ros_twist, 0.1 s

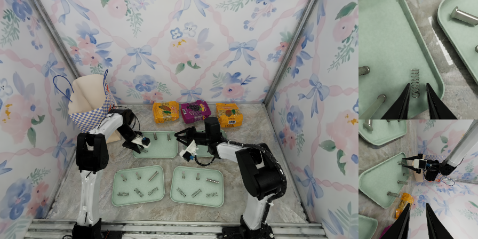R 397 -40 155, 30 92 -25, 4 25 97, 31. L 416 171 24, -23 -37 -90, -89 46 4, 31. Camera -103 -56 878, 64 1 -76, -3 -100 -3

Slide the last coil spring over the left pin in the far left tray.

right_twist: {linear: {x: 0.000, y: 0.000, z: 0.000}, angular: {x: 0.00, y: 0.00, z: 0.00}}
right_gripper: {position: 0.031}
left_twist: {linear: {x: 0.000, y: 0.000, z: 0.000}, angular: {x: 0.00, y: -0.01, z: 0.05}}
left_gripper: {position: 0.031}
